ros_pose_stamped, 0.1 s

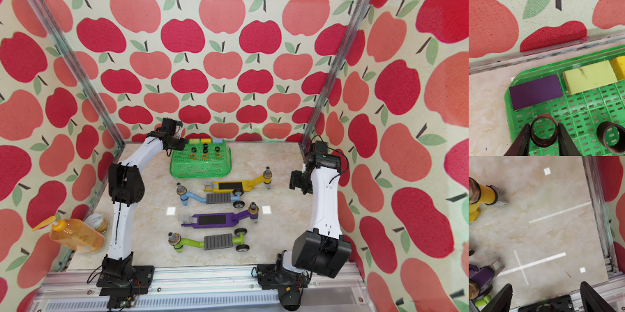R 257 -379 222, 23 -7 -97, -28 -96 0, 65. L 597 173 118, 60 -13 -79, -21 -98 0, 27. Camera -142 -90 879, 66 -3 -75, -2 -100 2
right_pose: {position: {x: 0.2573, y: -0.3787, z: 0.2216}, orientation: {x: 0.982, y: -0.143, z: 0.119, w: 0.017}}
right_gripper: {position: 0.0652}
left_pose: {position: {x: 0.5968, y: 0.1728, z: 0.1184}, orientation: {x: 0.940, y: -0.101, z: 0.325, w: 0.036}}
left_gripper: {position: 0.0268}

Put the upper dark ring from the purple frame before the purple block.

right_pose: {position: {x: 0.2573, y: -0.3784, z: 0.2215}, orientation: {x: 0.982, y: -0.143, z: 0.119, w: 0.017}}
right_gripper: {position: 0.0660}
left_pose: {position: {x: 0.5947, y: 0.1726, z: 0.1140}, orientation: {x: 0.941, y: -0.102, z: 0.320, w: 0.036}}
left_gripper: {position: 0.0249}
